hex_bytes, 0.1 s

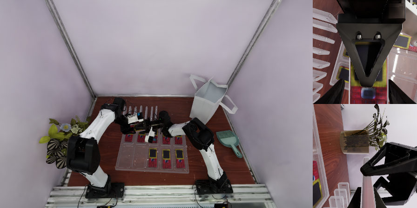R -102 753 438, -98 2 -22, -2 -100 3, 12. L -123 744 436, 48 87 10, 22 -1 -98, 66. Camera 903, 2 76 65, 100 -3 0

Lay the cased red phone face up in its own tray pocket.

800800800800800800FFF7FC8008048008008004CC
